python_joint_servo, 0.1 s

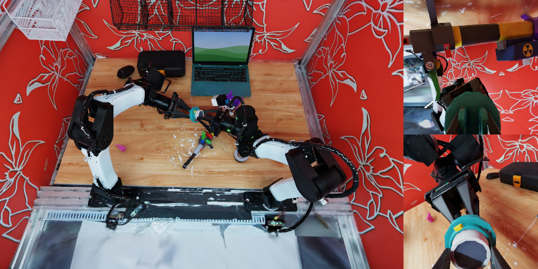R joints 31 82 28 44 -32 12, 286 -33 168, 44 88 -17, 83 -48 -30, 40. L joints -20 110 76 -37 71 -99, 308 21 150, -22 -92 -31, 94 -28 18, 26. Camera -154 -33 869, 46 0 -89, 2 -100 1
right.servo_j([0.537, 1.434, 0.489, 0.761, -0.564, 0.206])
right.gripper.move(0.040)
left.servo_j([-0.341, 1.917, 1.319, -0.645, 1.235, -1.726])
left.gripper.move(0.026)

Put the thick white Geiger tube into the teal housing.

right.servo_j([0.548, 1.444, 0.491, 0.772, -0.553, 0.209])
right.gripper.move(0.035)
left.servo_j([-0.348, 1.915, 1.324, -0.644, 1.245, -1.724])
left.gripper.move(0.015)
